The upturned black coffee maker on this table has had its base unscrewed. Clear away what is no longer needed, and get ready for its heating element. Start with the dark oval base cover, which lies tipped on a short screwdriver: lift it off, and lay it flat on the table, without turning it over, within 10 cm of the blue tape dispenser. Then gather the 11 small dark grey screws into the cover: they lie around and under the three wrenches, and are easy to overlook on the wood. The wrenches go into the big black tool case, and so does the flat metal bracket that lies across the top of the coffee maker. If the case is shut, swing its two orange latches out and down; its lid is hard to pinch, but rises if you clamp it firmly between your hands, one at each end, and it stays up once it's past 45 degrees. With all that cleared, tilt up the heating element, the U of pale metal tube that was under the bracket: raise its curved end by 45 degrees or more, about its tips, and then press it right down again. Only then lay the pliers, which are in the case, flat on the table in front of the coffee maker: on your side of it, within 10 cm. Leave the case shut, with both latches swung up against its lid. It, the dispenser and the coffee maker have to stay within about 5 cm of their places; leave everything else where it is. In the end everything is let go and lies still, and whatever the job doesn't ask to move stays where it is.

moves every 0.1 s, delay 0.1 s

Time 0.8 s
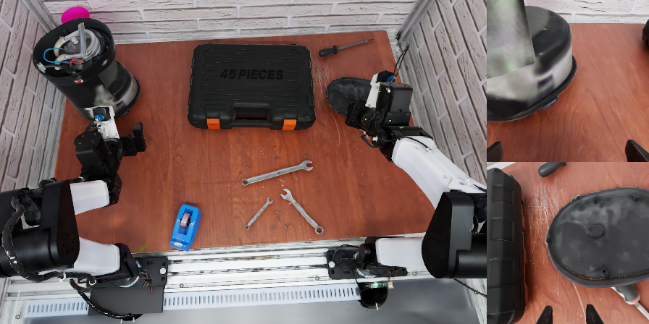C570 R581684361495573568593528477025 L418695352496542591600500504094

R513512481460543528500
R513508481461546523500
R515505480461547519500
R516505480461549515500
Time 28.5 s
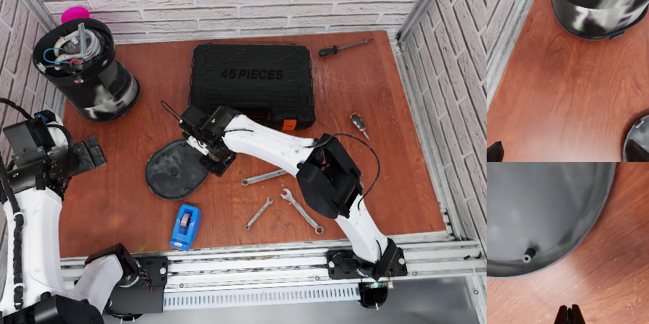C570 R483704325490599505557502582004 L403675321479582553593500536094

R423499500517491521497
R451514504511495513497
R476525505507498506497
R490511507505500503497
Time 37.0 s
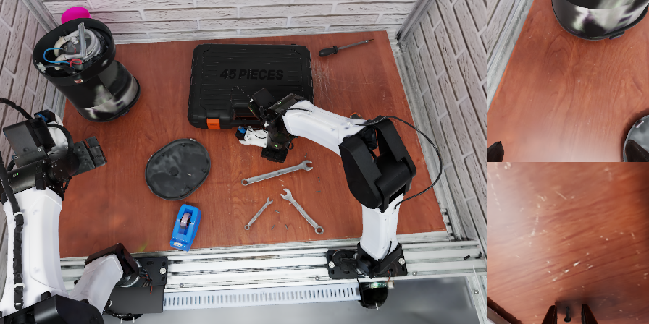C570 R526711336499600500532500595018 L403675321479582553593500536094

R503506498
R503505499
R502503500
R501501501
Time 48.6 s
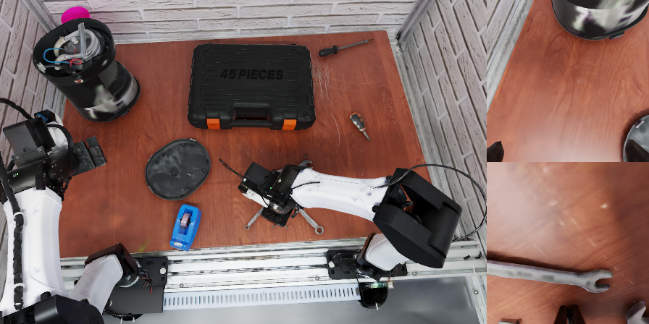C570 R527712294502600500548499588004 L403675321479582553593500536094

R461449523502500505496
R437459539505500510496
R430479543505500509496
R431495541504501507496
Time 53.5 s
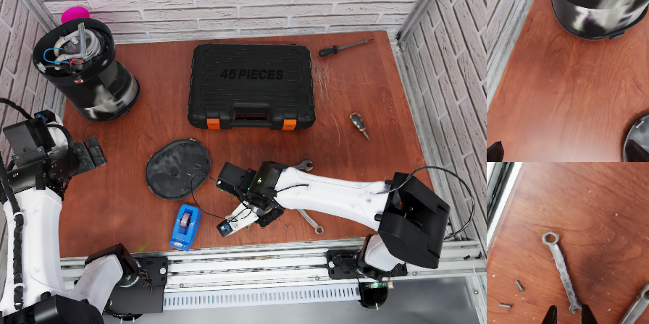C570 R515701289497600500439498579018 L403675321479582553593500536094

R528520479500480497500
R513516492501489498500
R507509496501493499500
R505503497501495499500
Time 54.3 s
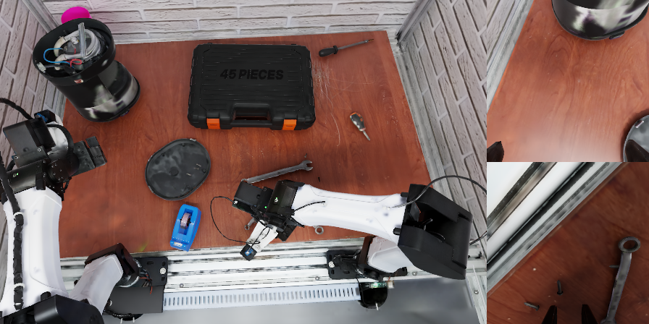C570 R522705283498600500423499564018 L403675321479582553593500536094

R507501497
R504499499
R502498499
R502498499
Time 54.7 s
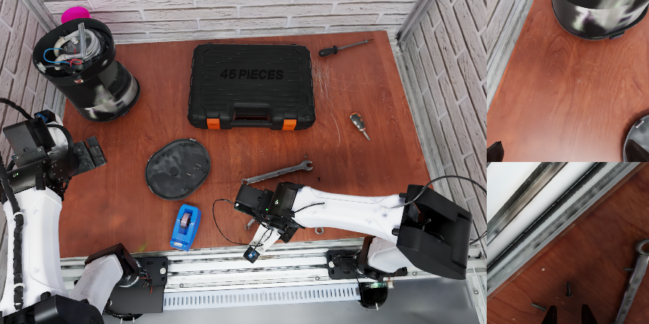C570 R524706282500600500422500562018 L403675321479582553593500536094

R502498499
R501498500
hold
hold
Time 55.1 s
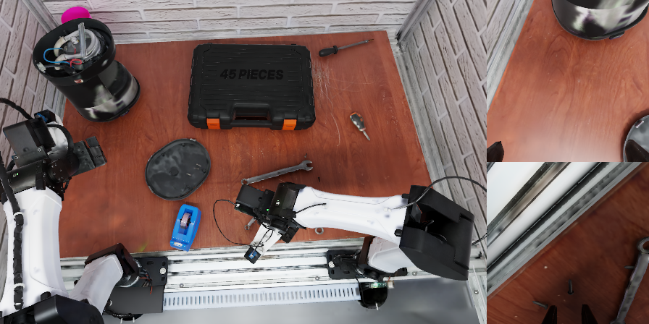C570 R524706282500600500422500562018 L403675321479582553593500536094

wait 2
R497505501
R495511501500501501500
R495514501
R495517500
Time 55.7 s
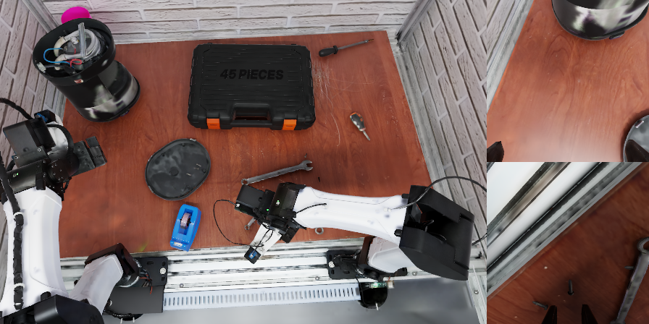C570 R524706282500600500422500562018 L403675321479582553593500536094

R496517500
R496515500
R496513500
R496511500
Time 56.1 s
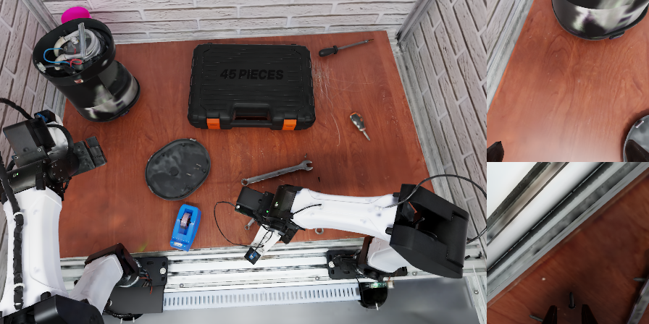C570 R525710282500600500422500562018 L403675321479582553593500536094

R496510500
R498510499
R498509499
R498508499
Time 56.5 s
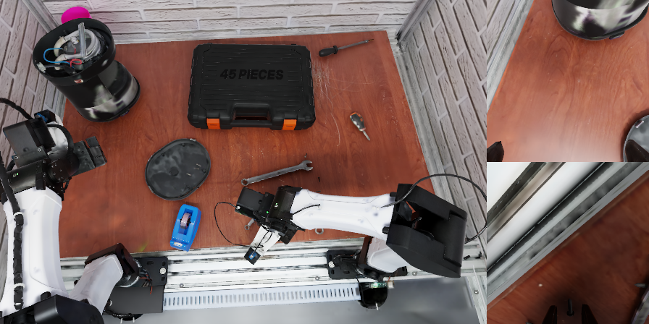C570 R524711282499600500422499562018 L403675321479582553593500536094

R497507499
R498506500
R498506499
R499505499
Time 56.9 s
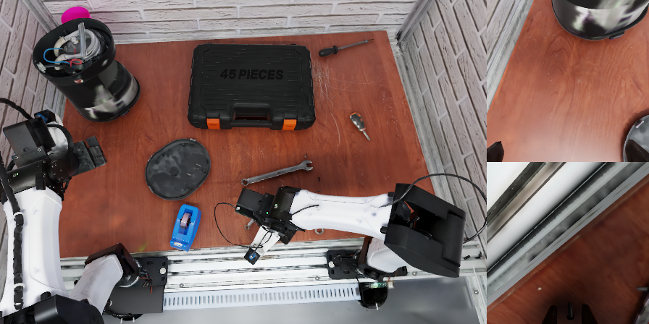C570 R524712282499600500421499562018 L403675321479582553593500536094

R499503499
hold
hold
hold
R499501500499501499481
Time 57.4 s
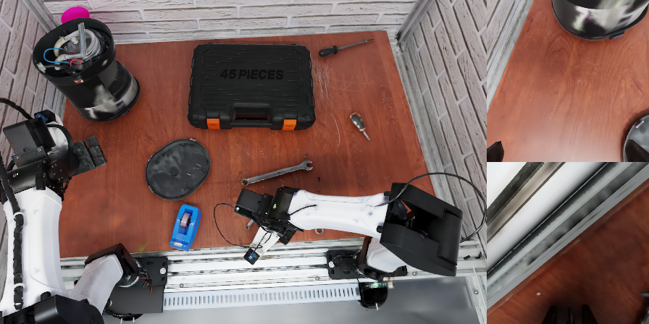C570 R524713282500600500422500562018 L403675321479582553593500536094

R499501500499500499481
R499501500499500499494
R500498499
R500498500
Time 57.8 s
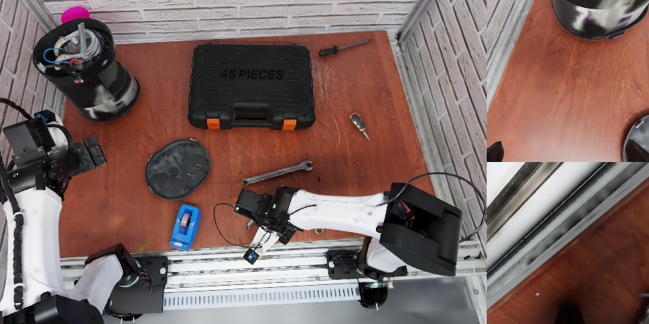C570 R524713282500600500422500562004 L403675321479582553593500536094

R500498500
R500498499
R500498499
R500498499
R500498499
R500498500
R499498500
R498498500
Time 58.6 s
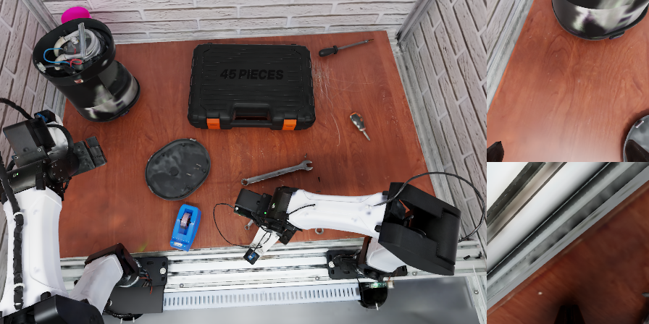C570 R524713282501600499422501562004 L403675321479582553593500536094

R498498500
R498499500
R498499500
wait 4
R502487499500500499497
R506475498499500498497
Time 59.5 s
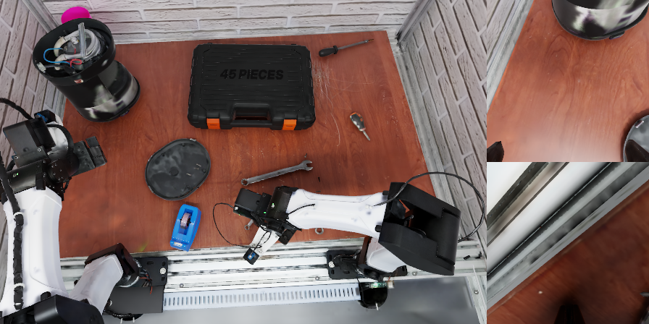C570 R524712282501600499422502562004 L403675321479582553593500536094

R489461510500507501497
R472453521501513505497
R451465537501524509497
R443483547500533511497
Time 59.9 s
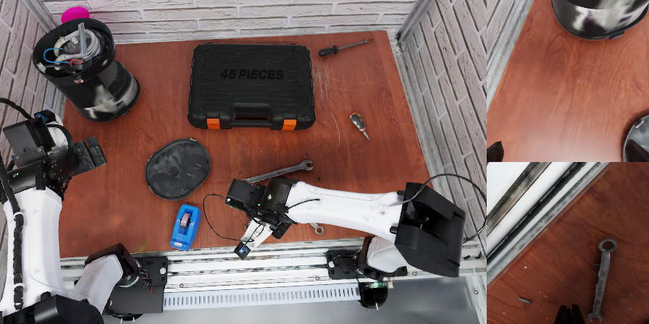C570 R516700286495600501426496567004 L403675321479582553593500536094

R443502549496540510497
R441506550495544511497
R436502551494547514497
R433498553494548516497
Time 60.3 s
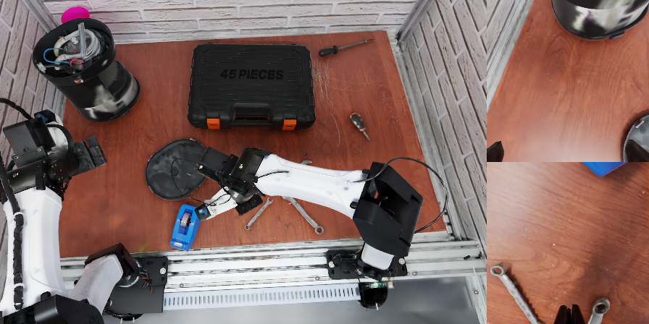C570 R496698301486599502455492589004 L403675321479582553593500536094

R433499554493546516497
R433500554492544515497
R439512550492537513497
R446524545493530511497
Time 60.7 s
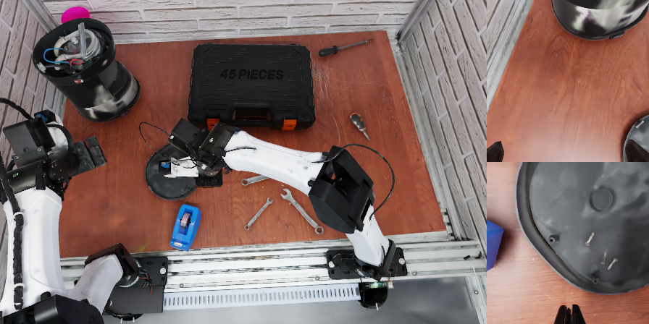C570 R472697317472596505498494600004 L403675321479582553593500536094

R471534528494520506497
R489537515496512502497
R499524507498507501497
R498513507500504502497
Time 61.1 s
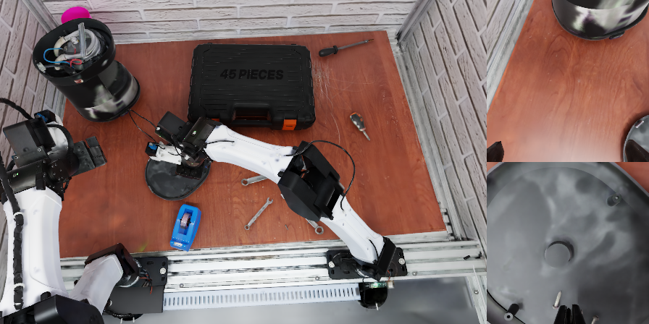C570 R463706324469595505517500599004 L403675321479582553593500536094

R498509507501503502497
R499509506
R500510506
R501510506
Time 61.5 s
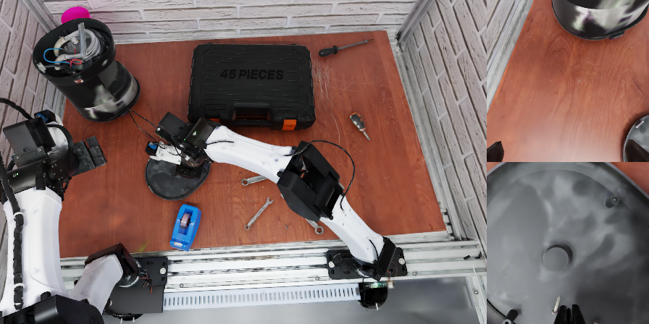C570 R462707324468595506518500598004 L403675321479582553593500536094

R501508505
R501506505
R500504503
R500503501
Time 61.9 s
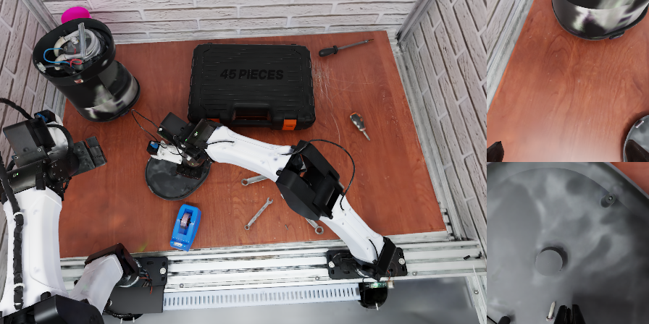C570 R462708326467594506520500598004 L403675321479582553593500536094

hold
hold
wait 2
R501500500500500499516
R501500500500500499516
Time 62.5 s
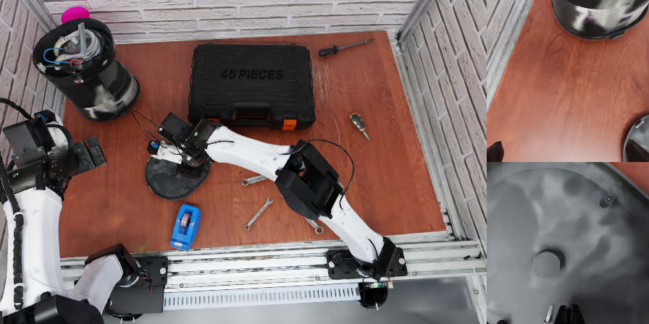C570 R462709326467594506520500598005 L403675321479582553593500536094

R501500500500500499512
hold
hold
hold
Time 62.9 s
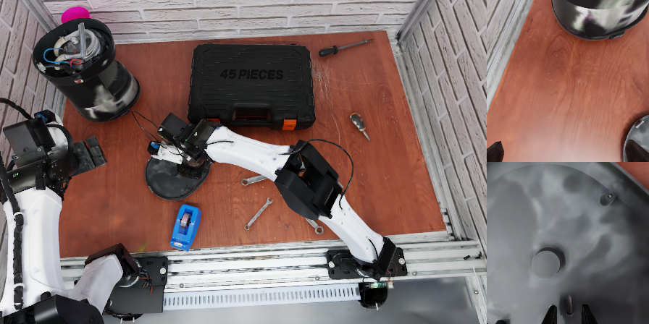C570 R462709326468594506520500598018 L403675321479582553593500536094

R502486500
R503473499
R520465487498506499500
R537459477497513499500
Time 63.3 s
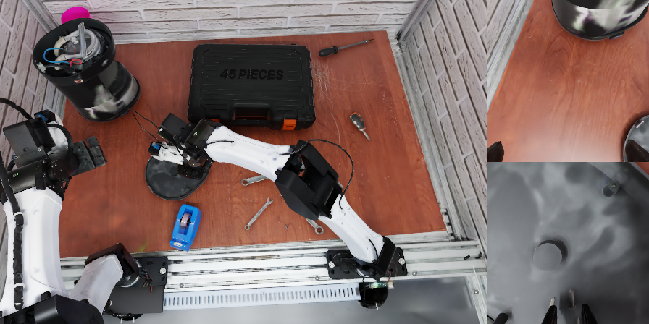C570 R464709325470595505520501598018 L403675321479582553593500536094

R557462463494522497500
R565466459494528497500
R567475456493533495500
R567485453493536493500
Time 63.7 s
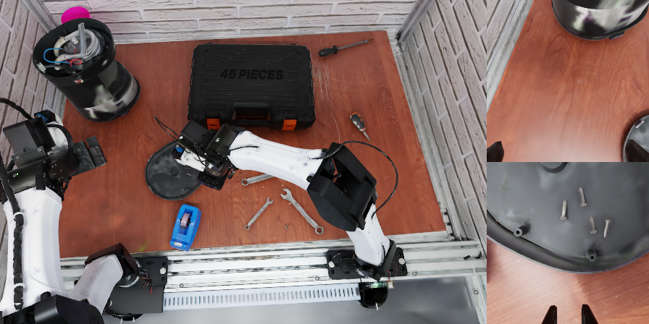C570 R484702314480598503540506591018 L403675321479582553593500536094

R566489452493539492500
R568490451494540492500
R569489452496540492500
R570490453497539491500
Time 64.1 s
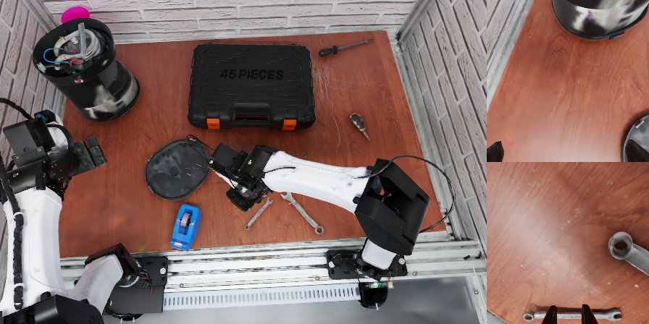C570 R506701300491600500571506571018 L403675321479582553593500536094

R566495455498535493500
R562501458499531494500
R546512470500521496500
R529520481501513497500
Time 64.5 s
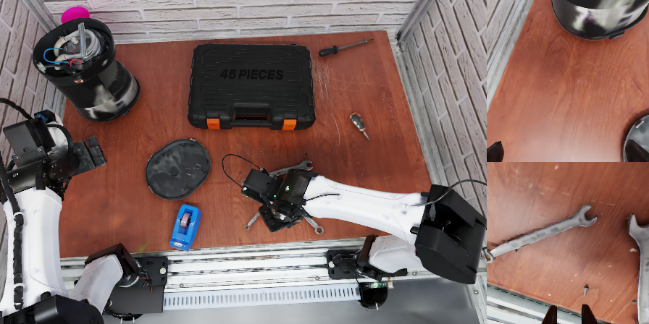C570 R527701286499600499590501544018 L403675321479582553593500536094

R512515493501507499500
R503507499502503501500
R498500502503501502500
hold
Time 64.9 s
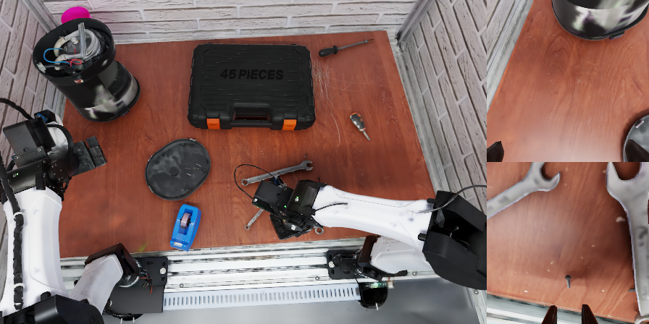C570 R533705283502600498593499536018 L403675321479582553593500536094

hold
R502500499
R502500499
R502499499
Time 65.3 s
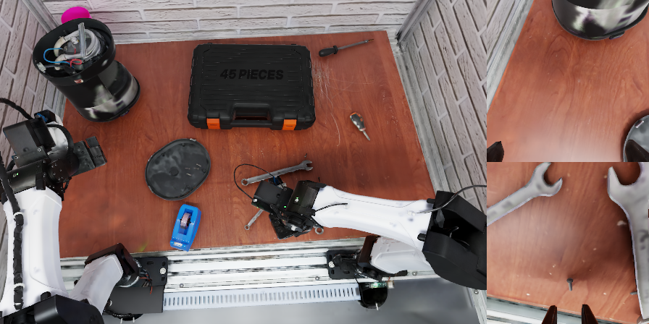C570 R532706283502600499593499536018 L403675321479582553593500536094

R501498500
R500498500
hold
hold
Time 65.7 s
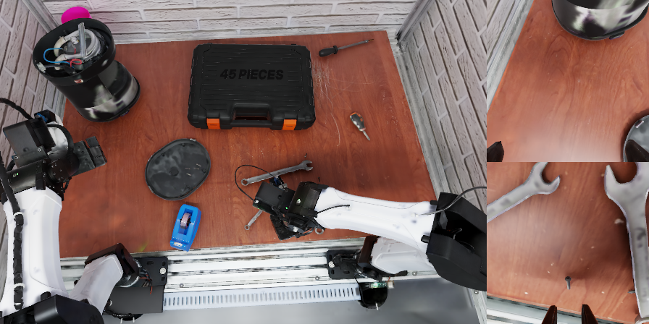C570 R533705283501600500593499536018 L403675321479582553593500536094

hold
R498505503
R496511506500500501500
R497514506
R499517505
R500515503
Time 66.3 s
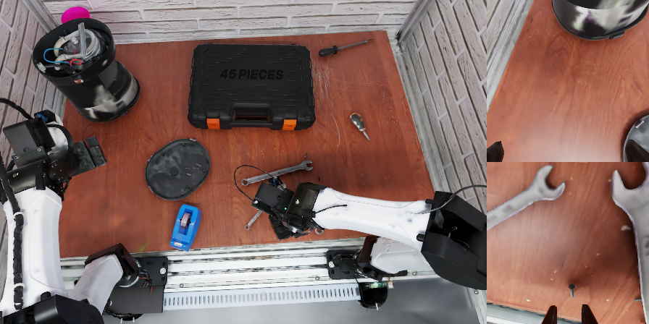C570 R532708284500600500593500536018 L403675321479582553593500536094

R499513503
R500511503
R500509502
R501508502
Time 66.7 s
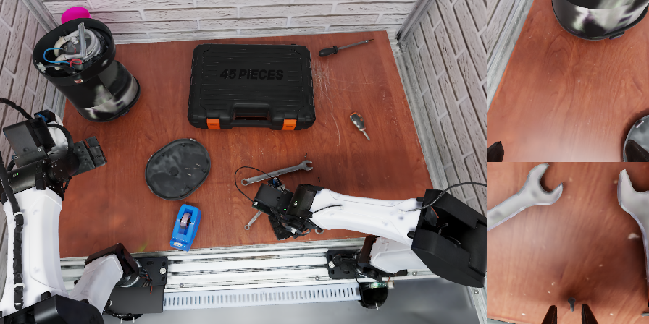C570 R532711284500600501593500536018 L403675321479582553593500536094

R502508501498499498500
R502507501
R502506501
R501504502
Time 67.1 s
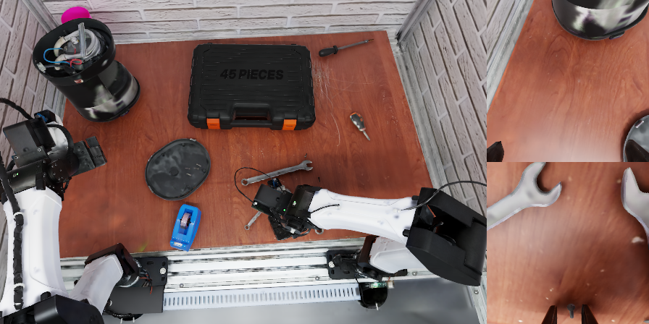C570 R532712284500600500593500536018 L403675321479582553593500536094

R501503502
R501503501
R500502501
hold
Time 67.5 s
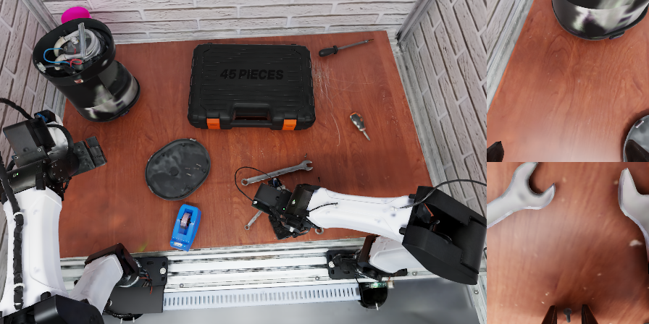C570 R532713284501600500593499536018 L403675321479582553593500536094

hold
hold
hold
R499500500500500501481
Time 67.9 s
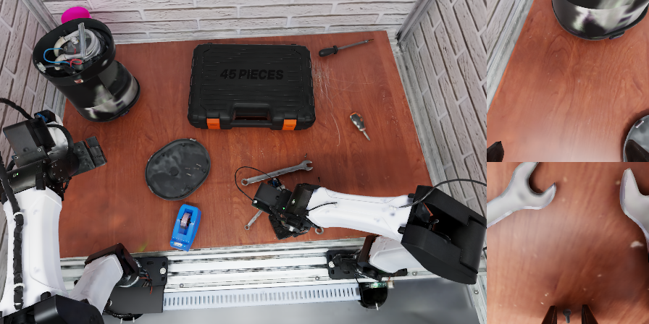C570 R533713284501600499593499537018 L403675321479582553593500536094

R499500500500500501481
R500500500500500500495
hold
hold
